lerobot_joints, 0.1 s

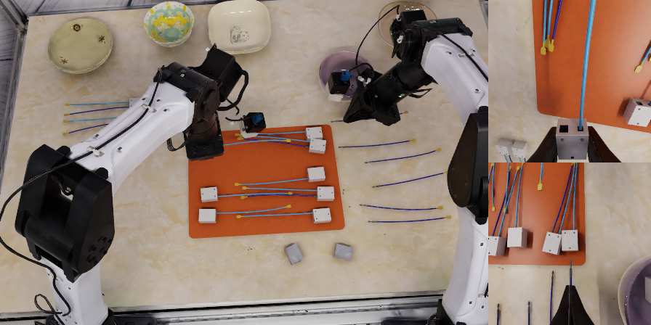R joints 6 132 110 -74 -34 -89, 416 -168 68, -12 55 -83, 99 7 -10, 1. L joints -29 116 91 -62 -5 49, 355 121 70, 10 4 -99, -97 -20 -11, 24. Camera 6 12 853, 37 4 -93, 1 -100 -4
{"right_j1.pos": 6.0, "right_j2.pos": 132.3, "right_j3.pos": 109.7, "right_j4.pos": -74.0, "right_j5.pos": -34.1, "right_j6.pos": -88.8, "right_grip.pos": 1, "left_j1.pos": -28.8, "left_j2.pos": 116.5, "left_j3.pos": 91.1, "left_j4.pos": -62.2, "left_j5.pos": -4.8, "left_j6.pos": 48.9, "left_grip.pos": 26}

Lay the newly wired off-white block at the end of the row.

{"right_j1.pos": 10.8, "right_j2.pos": 130.5, "right_j3.pos": 111.5, "right_j4.pos": -76.7, "right_j5.pos": -35.5, "right_j6.pos": -83.0, "right_grip.pos": 0, "left_j1.pos": -33.2, "left_j2.pos": 107.2, "left_j3.pos": 79.6, "left_j4.pos": -47.1, "left_j5.pos": -14.0, "left_j6.pos": 46.8, "left_grip.pos": 0}
